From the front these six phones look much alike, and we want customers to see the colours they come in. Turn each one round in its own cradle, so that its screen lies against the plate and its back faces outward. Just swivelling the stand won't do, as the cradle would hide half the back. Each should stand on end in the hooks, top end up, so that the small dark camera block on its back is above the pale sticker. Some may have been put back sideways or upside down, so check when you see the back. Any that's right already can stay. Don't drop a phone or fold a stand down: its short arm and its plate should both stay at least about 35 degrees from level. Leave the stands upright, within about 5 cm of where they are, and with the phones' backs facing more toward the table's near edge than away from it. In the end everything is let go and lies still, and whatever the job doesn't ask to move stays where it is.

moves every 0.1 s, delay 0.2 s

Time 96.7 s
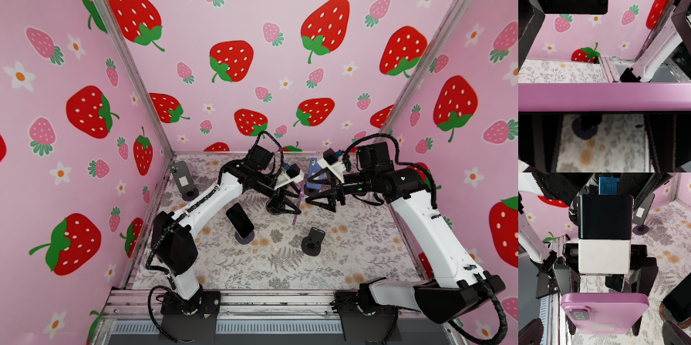C550 R537628340409540511524527593095 L535643336588534467475473407071

R491500508502504500500
R492500508502504500500
R492499508502503500500
R493500507502503500500
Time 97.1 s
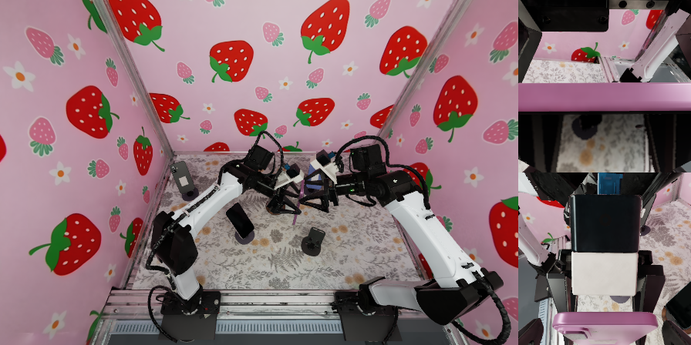C550 R534630341409540512524527593095 L535643336588534467475473407071

R494502505501501500500
R495504503500500500500
R495504502499499499500
R495503502
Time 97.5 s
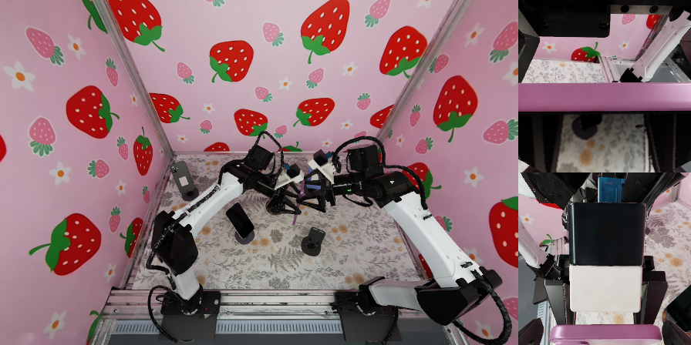C550 R532631341409540512524527593095 L535644337588534467475472407071

R496502502
R496502503
R497502504
R497502504
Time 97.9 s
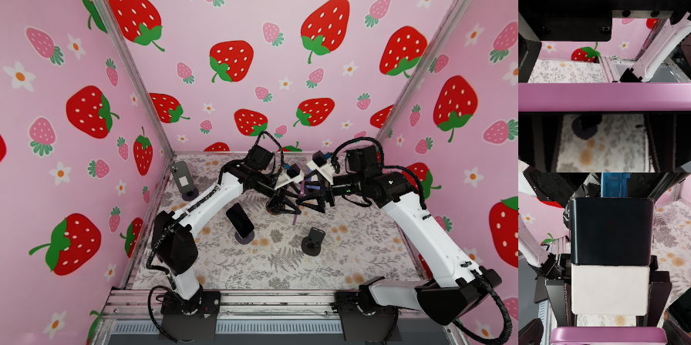C550 R532631341409540511523528593095 L535644337588534467475472407071

R497502504
R497501503
R498499502
R500497502
R500497502
R500497502
